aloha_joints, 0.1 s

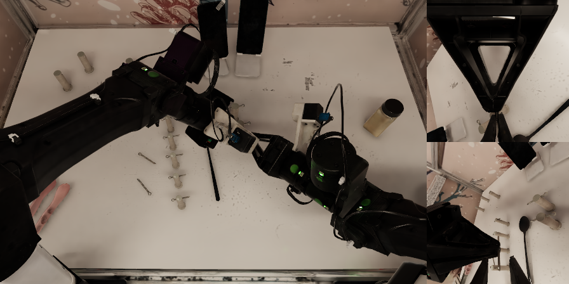R joints 42 75 24 34 0 58, 281 -44 163, 70 65 -30, 17 -56 -81, 25. L joints -34 102 77 -35 35 91, 301 -13 160, 2 -69 -72, -70 50 -51, 3. Camera 9 30 700, 44 1 -90, 1 -100 -1
[-0.592, 1.772, 1.349, -0.616, 0.609, 1.597, 0.03, 0.735, 1.314, 0.417, 0.601, -0.002, 1.008, 0.27]

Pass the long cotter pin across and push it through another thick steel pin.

[-0.591, 1.777, 1.356, -0.619, 0.606, 1.594, 0.00, 0.735, 1.314, 0.417, 0.602, -0.002, 1.005, 0.27]
